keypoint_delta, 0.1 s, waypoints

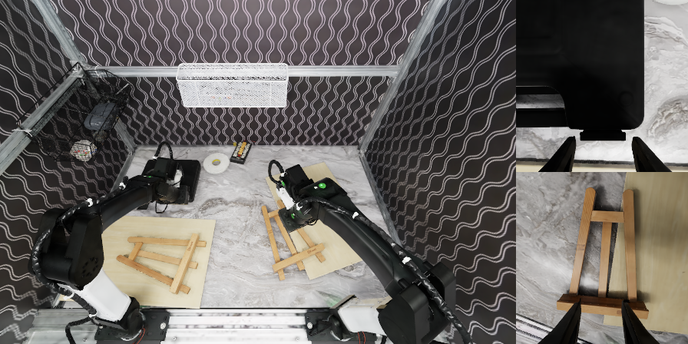R 105 639 316, -11 97 23, 91 0 42, 39. L -302 730 462, 1 91 42, 100 0 -2, 55. Camera 800, 0 78 63, 100 0 0

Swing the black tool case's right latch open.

R500500499496500500505500503 L498508505472503495526503494
